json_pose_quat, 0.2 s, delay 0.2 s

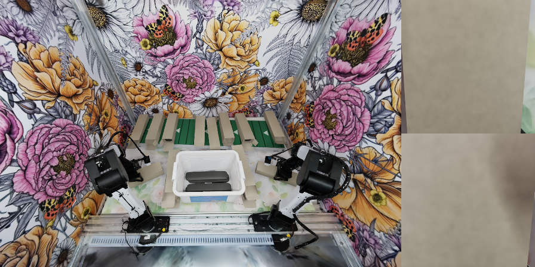R 250 -390 24, 10 24 -97, 91 -41 -1, 70. L 247 401 33, 1 -34 -94, -90 -41 14, 69. Camera -176 30 853, 67 2 -74, 0 -100 -3
{"right": {"position": [0.250, -0.390, 0.024], "rotation": [0.074, -0.832, -0.539, -0.108], "gripper": 0.070}, "left": {"position": [0.247, 0.401, 0.033], "rotation": [0.143, 0.833, -0.526, 0.094], "gripper": 0.069}}

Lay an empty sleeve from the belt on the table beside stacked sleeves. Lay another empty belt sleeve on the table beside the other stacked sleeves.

{"right": {"position": [0.254, -0.384, 0.054], "rotation": [0.077, -0.860, -0.492, -0.110], "gripper": 0.065}, "left": {"position": [0.249, 0.402, 0.065], "rotation": [0.149, 0.861, -0.473, 0.110], "gripper": 0.064}}
